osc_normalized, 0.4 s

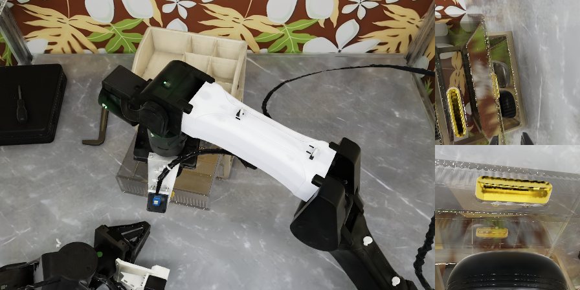R 262 95 187, 29 10 -95, 9 99 13, 60. L 149 142 111, 73 -56 -39, -31 23 -92, 16. Camera -125 4 779, 57 0 -82, 0 -100 0

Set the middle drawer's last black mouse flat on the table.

[0.000, -0.008, -0.007, -0.007, 0.005, -0.003, -0.14, 0.000, 0.000, 0.000, 0.000, 0.000, 0.000, 0.66]
